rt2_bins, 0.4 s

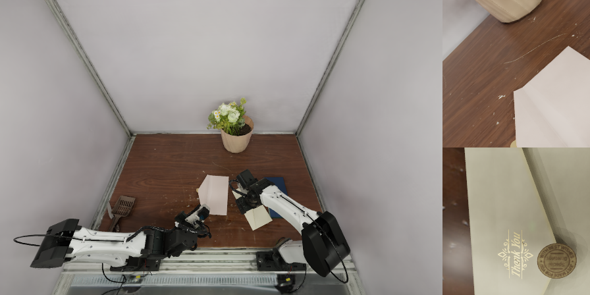R 222 -188 72, 17 1 -99, 41 -91 6, 80. L 171 39 174, 88 -34 -32, -47 -71 -52, 0. Camera -107 -60 903, 63 0 -77, 0 -100 -1

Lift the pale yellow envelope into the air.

0 128 128 128 128 128 128 31 128 127 127 127 128 128 255
